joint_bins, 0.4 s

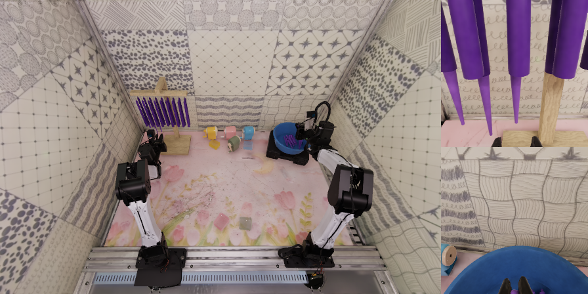R joints -11 108 76 17 -22 -5, 565 -351 228, 95 19 -25, 19 -98 -1, 8. L joints 12 121 59 61 13 1, 555 394 157, 100 0 0, 0 -100 -1, 22. Camera -119 61 881, 63 0 -77, 0 -100 0

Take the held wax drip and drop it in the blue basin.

128 128 128 128 128 128 0 128 128 128 127 127 128 61
